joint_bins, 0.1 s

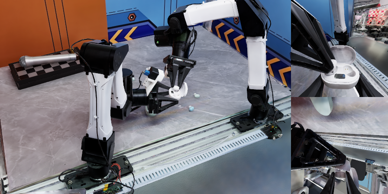R joints 39 104 82 -84 -46 45, 140 -33 151, -60 44 -67, -32 -90 -30, 19. L joints -41 104 19 79 67 6, 124 -10 117, -32 -95 -4, -95 32 -1, 57. Camera -623 446 790, 71 -34 -61, -42 -91 0

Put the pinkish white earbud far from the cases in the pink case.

128 128 128 128 127 128 95 128 128 128 128 130 128 128
